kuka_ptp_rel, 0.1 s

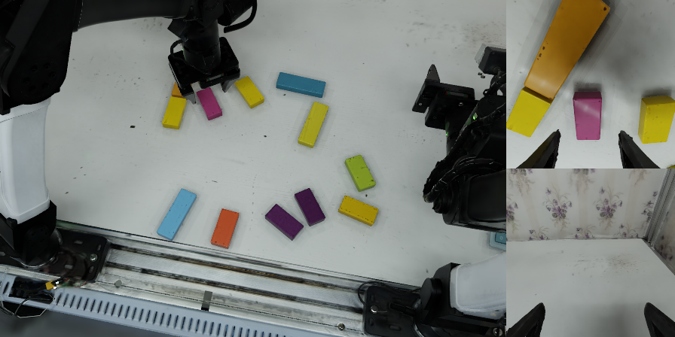R joints -2 89 13 64 3 0, 363 -306 130, 98 -3 -18, -3 -100 0, 91. L joints -32 118 85 -57 1 -65, 324 105 45, 0 0 -100, 56 -83 0, 54. Camera -131 -61 720, 43 8 -90, 18 -98 0

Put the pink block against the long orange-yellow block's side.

L: PTP_REL {A1 -0.05, A2 0.50, A3 -0.85, A4 1.28, A5 0.05, A6 -0.05}
L: GRIP(54.3)
